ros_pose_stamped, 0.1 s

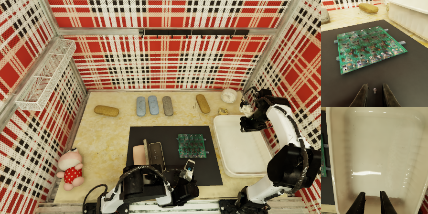R 314 -361 174, 16 2 -99, 9 -100 0, 20. L 184 -84 25, 86 -40 -32, -43 -90 -2, 21. Camera -128 80 895, 64 -3 -77, -2 -100 1
right_pose: {position: {x: 0.3138, y: -0.3607, z: 0.1744}, orientation: {x: -0.996, y: -0.046, z: -0.079, w: 0.005}}
right_gripper: {position: 0.0195}
left_pose: {position: {x: 0.1838, y: -0.0844, z: 0.0251}, orientation: {x: 0.791, y: -0.186, z: 0.570, w: 0.120}}
left_gripper: {position: 0.0212}

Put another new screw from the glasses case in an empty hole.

right_pose: {position: {x: 0.3138, y: -0.3606, z: 0.1744}, orientation: {x: -0.996, y: -0.046, z: -0.080, w: 0.006}}
right_gripper: {position: 0.0199}
left_pose: {position: {x: 0.1842, y: -0.0842, z: 0.0387}, orientation: {x: 0.798, y: -0.187, z: 0.561, w: 0.118}}
left_gripper: {position: 0.0221}
